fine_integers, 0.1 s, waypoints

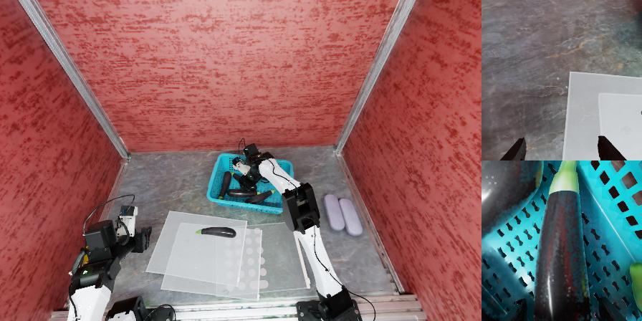R 513 -66 22, 21 27 -94, 72 -70 -4, 55. L 251 317 155, 75 -6 -66, -8 -100 0, 56. Camera -62 -28 881, 64 -1 -77, -4 -100 -1
51325,-6551,2202,-27111,-11346,-4524,5500,25091,31702,15517,28242,-1147,12842,5580

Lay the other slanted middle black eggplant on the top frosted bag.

51194,-6557,2180,-27138,-11402,-4511,0,25065,31738,15490,28230,-1104,12896,5560
